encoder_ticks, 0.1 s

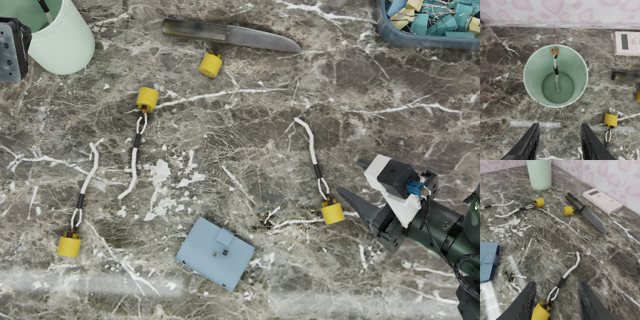R joints 7 65 31 -3 -38 -26, 296 -165 153, 55 68 -48, 78 -63 0, 44. L joints -3 102 95 -44 0 0, 476 281 213, 60 -4 -80, -5 -100 1, 43. Camera 225 4 768, 16 -2 -99, -1 -100 2
2123,2787,2403,2010,1616,1757,44,2019,3214,3124,1547,2050,2044,43

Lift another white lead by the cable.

2123,2787,2403,2010,1616,1757,44,1985,3141,2974,1675,2036,2030,44
